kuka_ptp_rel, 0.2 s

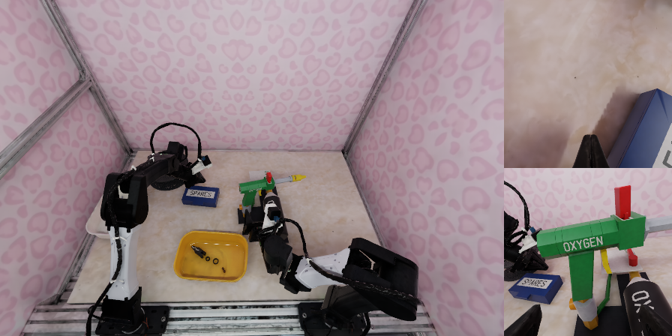R joints 59 83 18 60 47 16, 279 -83 167, 98 20 -7, 19 -96 -20, 88. L joints -6 133 103 -37 32 53, 515 156 45, 26 -56 -78, -91 -41 -1, 2. Camera -105 -28 828, 66 -4 -75, -2 -100 3

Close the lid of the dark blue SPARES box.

R: GRIP(87.8)
L: PTP_REL {A1 0.00, A2 0.43, A3 -2.19, A4 2.86, A5 -0.05, A6 -0.03}
L: GRIP(0.7)
